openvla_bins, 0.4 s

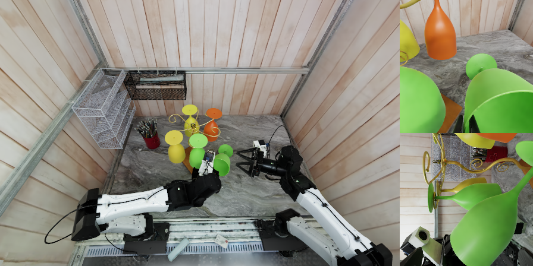R 166 111 685, -92 -18 33, 15 62 77, 91. L 46 135 692, 33 -45 83, 94 25 -24, 4. Camera 882, 0 -63 -78

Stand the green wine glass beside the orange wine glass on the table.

119 132 127 160 144 123 255 100 144 115 95 119 143 0
